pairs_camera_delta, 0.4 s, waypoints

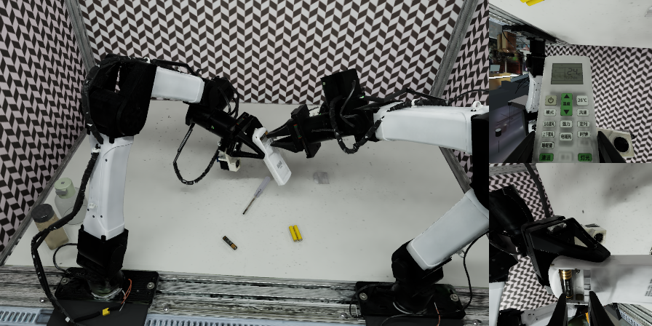R 66 -55 830, -81 15 57, 39 87 32, 17. L 47 -34 858, 86 49 -16, 43 -51 74, 53. Camera 707, 0 -75 -66

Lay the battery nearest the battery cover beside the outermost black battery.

R: position x=-4 y=-10 z=-4 rotation rx=+3.2 ry=-1.8 rz=+0.6 grip=-1 | L: position x=+0 y=+0 z=+0 rotation rx=+0.4 ry=+0.1 rz=-0.3 grip=-41
